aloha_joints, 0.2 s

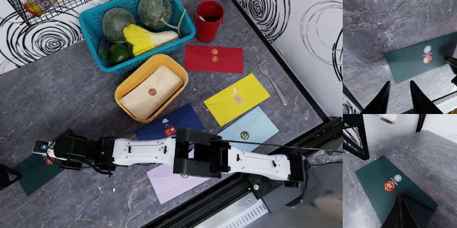R joints 57 156 123 1 0 0, 391 283 32, 47 71 -53, 83 -56 0, 0. L joints 23 125 96 -68 13 26, 373 426 54, 0 -25 -97, -4 -97 25, 42. Camera 138 11 743, 26 -14 -96, -48 -88 0
[0.402, 2.177, 1.684, -1.186, 0.227, 0.457, 0.46, 0.995, 2.717, 2.139, 0.021, 0.007, -0.003, 0.00]

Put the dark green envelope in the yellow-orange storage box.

[0.416, 2.210, 1.640, -1.114, 0.190, 0.467, 0.45, 0.996, 2.727, 2.155, 0.020, 0.008, 0.000, 0.00]
